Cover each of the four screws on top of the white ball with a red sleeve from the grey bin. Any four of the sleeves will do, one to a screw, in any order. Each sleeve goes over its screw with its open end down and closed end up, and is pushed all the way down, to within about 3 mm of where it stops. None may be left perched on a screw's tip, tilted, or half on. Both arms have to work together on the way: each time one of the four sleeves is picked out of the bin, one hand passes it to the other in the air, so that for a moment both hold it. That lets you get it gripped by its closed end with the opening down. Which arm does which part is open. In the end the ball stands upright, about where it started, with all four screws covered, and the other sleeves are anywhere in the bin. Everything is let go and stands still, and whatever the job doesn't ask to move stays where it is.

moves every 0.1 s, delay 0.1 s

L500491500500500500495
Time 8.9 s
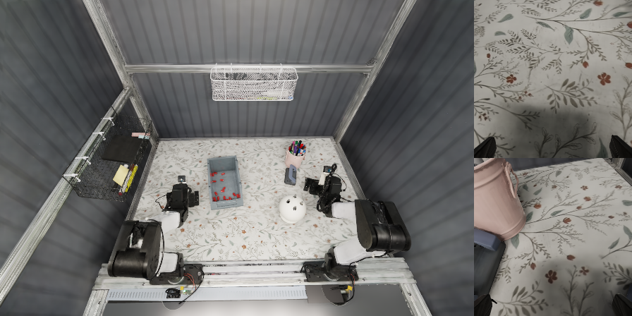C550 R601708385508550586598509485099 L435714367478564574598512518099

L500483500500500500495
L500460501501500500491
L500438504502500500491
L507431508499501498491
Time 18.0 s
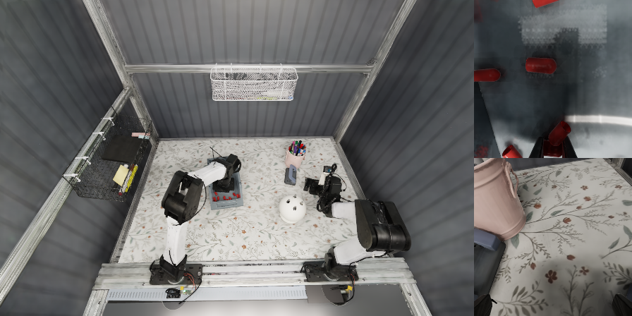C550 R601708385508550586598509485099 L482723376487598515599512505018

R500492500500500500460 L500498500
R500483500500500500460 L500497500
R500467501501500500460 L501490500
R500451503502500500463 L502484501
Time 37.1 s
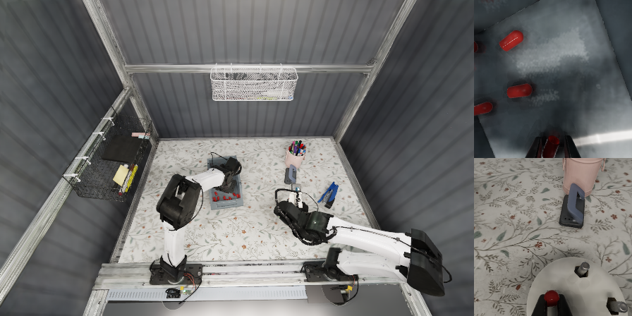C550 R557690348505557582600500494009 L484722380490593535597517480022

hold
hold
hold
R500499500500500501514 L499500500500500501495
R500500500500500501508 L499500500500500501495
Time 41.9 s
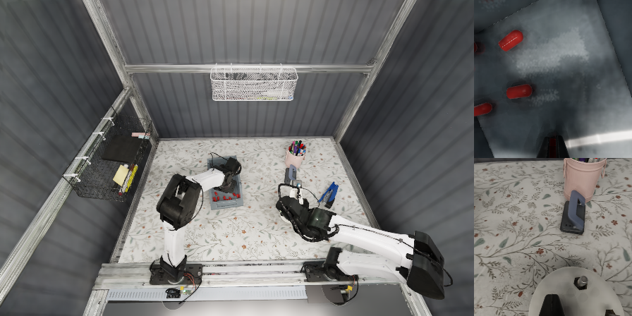C550 R557687350504556583600501494000 L484722380490593535596517480008

R501503499
R500501500
hold
hold
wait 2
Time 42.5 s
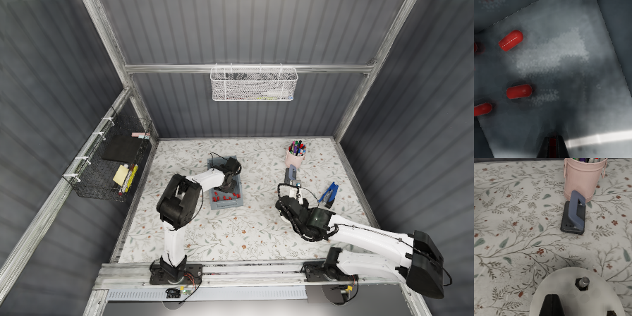C550 R557687350504556582600501494000 L484722380490593535596517480008

R501500500499500499523 L500498500
R501499500499500499523 L500496500
R500493500499500499514 L501485500
R499487500 L502474500
R489478501504496496500 L503459500499499498500
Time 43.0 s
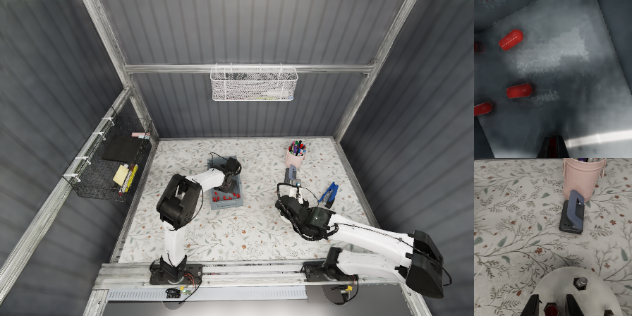C550 R557686350505557582600500494022 L483722380490594534596518480008

R480475502508493492500 L506446503499498494500
R466475503514488485500 L507441501496497488500
R456474504519485481500 L506442497493495482500
R450470507524484479500 L505447492489493478500
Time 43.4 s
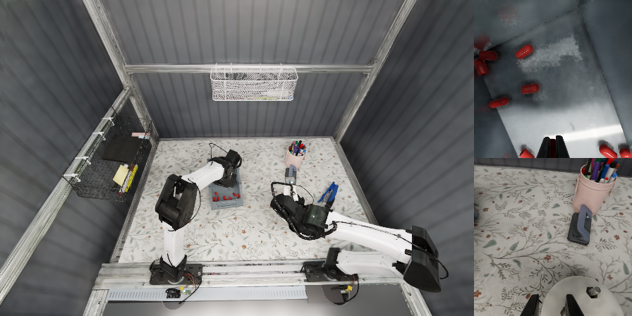C550 R549681351502552585599490504022 L485711382494595531597512481008

R447464510527483480500 L506451488486493476500
R445459511529483480500 L511451485485494474500
R443457510529483481500 L514449483484494473500
R443459508529482480500 L519446478482494470500
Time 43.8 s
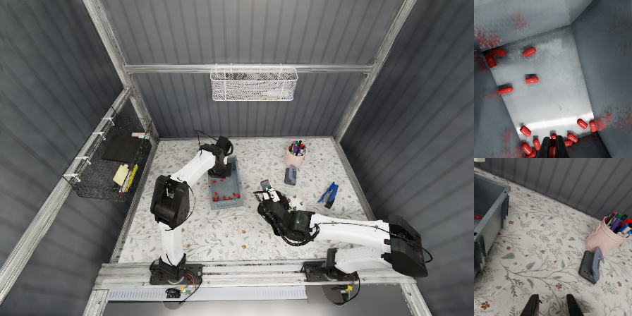C550 R531675352492534594591464520022 L484698383512597521599490489008

R443460506528482480500 L524443473479493467500
R444459506527482482500 L528442469477492465500
R444459505526481483500 L531442466475492463500
R450461510522483489500 L533443466474492463500
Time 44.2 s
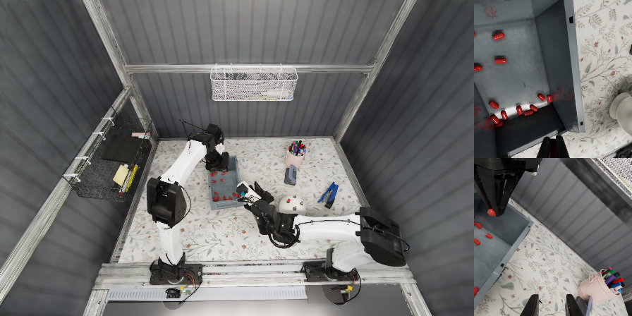C550 R514669355480516597573437525022 L489681379539591510592460500008

R458463515518486494500 L533442467473492463500
R472471516512490499500 L528450473477494468500
R483479515508494501500 L523458478481496474500
R490486508505496503500 L516472484487497482500
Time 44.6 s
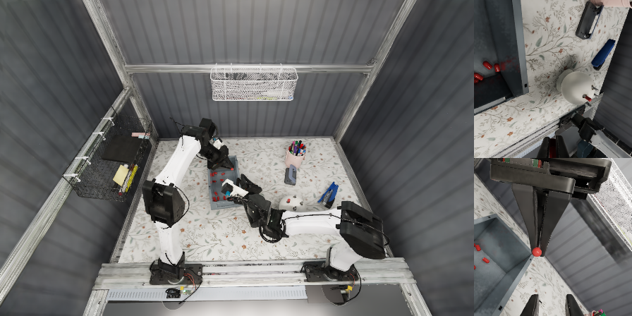C550 R502663359470506595563426524022 L496667373565576497575436518008

R492490502504496504500 L511480489492499488500
R494492499503497504500 L507485493496499492500
R496492499502498505500 L505487494497500494500
R497493499502498505500 L504488495498500495500
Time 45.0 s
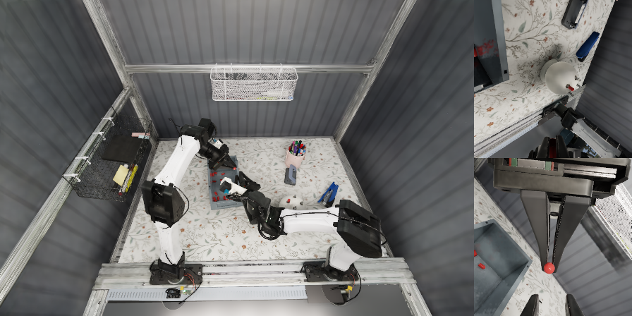C550 R500662361468504595561425524022 L498664371572570493569432525008

R497493499502498505500 L504489495498500496500
R497494499501498504500 L503490496499500496500
R498496499501499503500 L502491497
R499499500 L501493498
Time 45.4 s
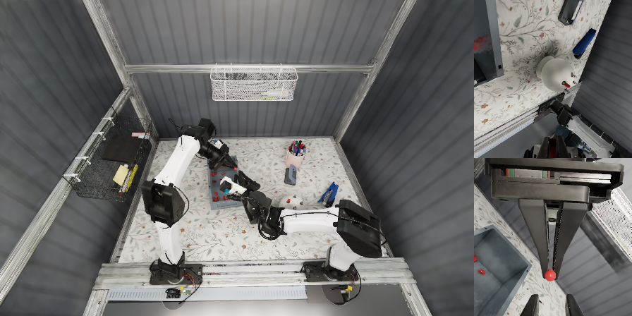C550 R500660360467502594563426524022 L499663370574567492567430527008

L500494499
L499495499
L499496499
L499497499
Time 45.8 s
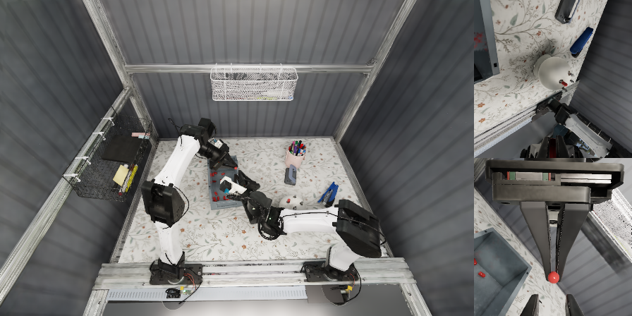C550 R499660360467501594564427523022 L499662370575566491566429527008

L499498499
L499498499
hold
hold
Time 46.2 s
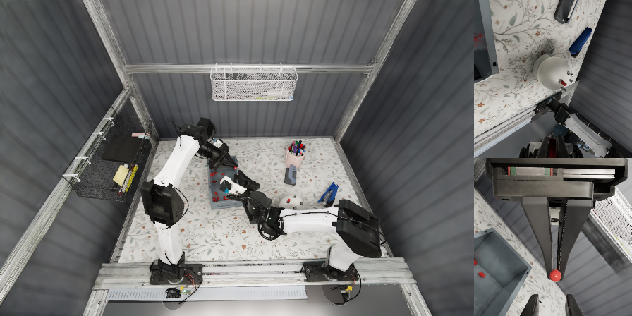C550 R499660360467501594564427523022 L499661370575566492565429526008

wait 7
R500500502
R500499505499500499500
R499498507498499499500
R498496509
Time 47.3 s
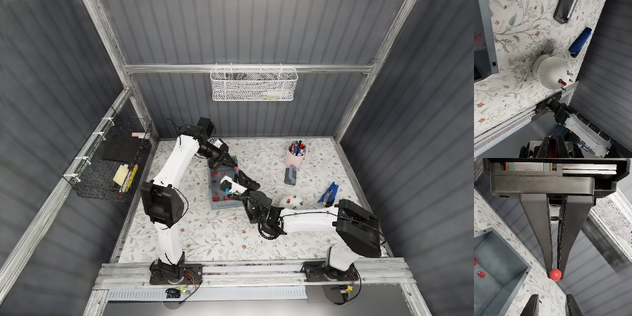C550 R500660361467501594564427523022 L499661370575566492565429526008

R496495508
R496495506
R495497505
R496499503
